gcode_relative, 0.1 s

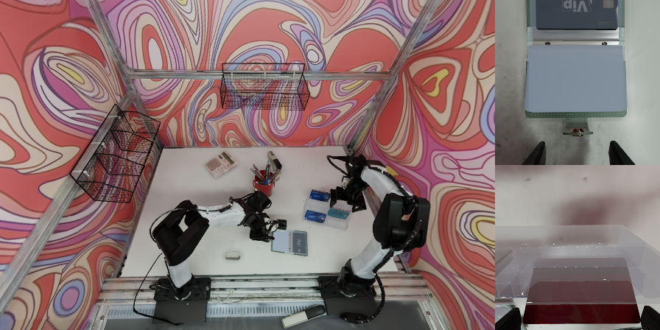R 281 -344 101, -11 4 -99, -27 -96 0, 89. L 188 -20 45, -10 -49 -87, -99 15 2, 46. Camera -124 74 888, 63 -1 -77, -2 -100 1

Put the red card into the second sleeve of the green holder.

T1 G91 G1 X0.0 Y0.0 Z0.0 A0.0 B0.0 C0.0 S90.1
T2 G91 G1 X0.0 Y0.0 Z0.0 A0.0 B0.0 C0.0 S44.9
